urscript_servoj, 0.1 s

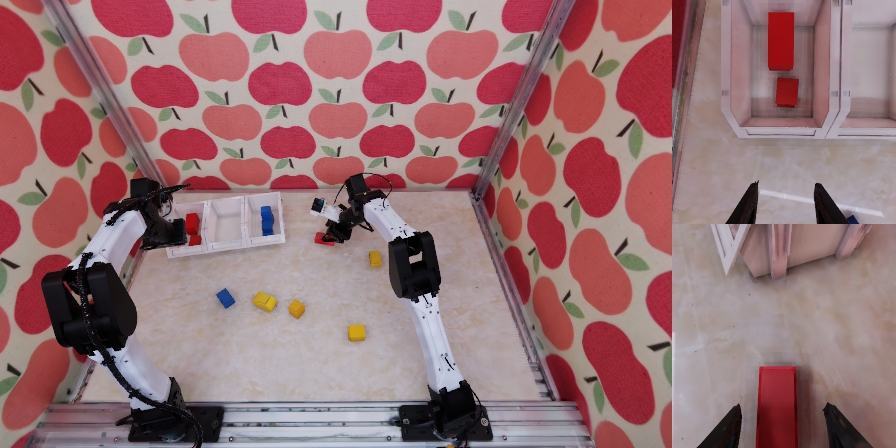R joints 18 147 129 -47 -34 -52, 526 -32 47, 16 64 -75, 98 -21 3, 58. L joints 12 104 88 -50 0 1, 430 390 133, 39 8 -92, 16 -99 -1, 41. Camera -132 -66 873, 64 1 -77, 0 -100 -1
servoj([0.3196, 2.5573, 2.2563, -0.8222, -0.5927, -0.9110]) # right
rq_move(99) # right
servoj([0.2028, 1.8227, 1.5437, -0.8714, 0.0060, 0.0261]) # left
rq_move(144) # left

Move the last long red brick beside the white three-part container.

servoj([0.3336, 2.6070, 2.2582, -0.7989, -0.5795, -0.9002]) # right
rq_move(147) # left
